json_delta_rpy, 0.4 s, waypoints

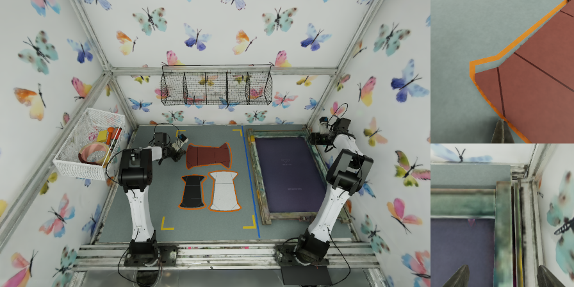R 560 -531 87, 67 1 -74, 1 -100 -1, 67. L 513 226 20, 49 -55 -67, -75 -66 -1, 0. Camera -112 48 870, 63 0 -78, -1 -100 0

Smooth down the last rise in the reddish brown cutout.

{"right": {"position": {"x": 0.0, "y": -0.1, "z": 0.2}}, "left": {"position": {"x": -5.9, "y": -4.2, "z": -2.8}, "rotation": {"roll": 0.2, "pitch": 1.5, "yaw": -0.1}}}
